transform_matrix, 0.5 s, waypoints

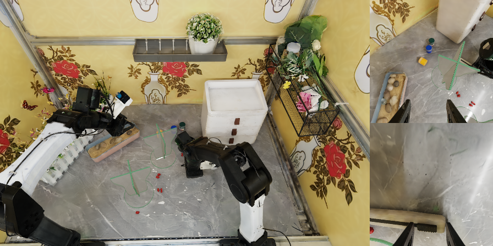R 310 -120 20, 12 1 -99, -99 -11 -12, 42. L 393 131 272, 50 -54 -68, -73 -69 1, 44. Camera -138 -71 894, 64 -2 -76, -2 -100 1
right matrix: 0.115 -0.986 0.122 0.310 -0.993 -0.114 0.014 -0.120 0.000 -0.123 -0.992 0.020; gripper: 0.042
left matrix: 0.474 -0.726 0.498 0.393 -0.487 -0.687 -0.539 0.131 0.733 0.013 -0.680 0.272; gripper: 0.044

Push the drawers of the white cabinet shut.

right matrix: 0.379 -0.888 0.262 0.326 -0.907 -0.412 -0.084 -0.150 0.183 -0.206 -0.961 0.127; gripper: 0.031
left matrix: 0.473 -0.726 0.499 0.393 -0.487 -0.687 -0.539 0.131 0.735 0.012 -0.678 0.272
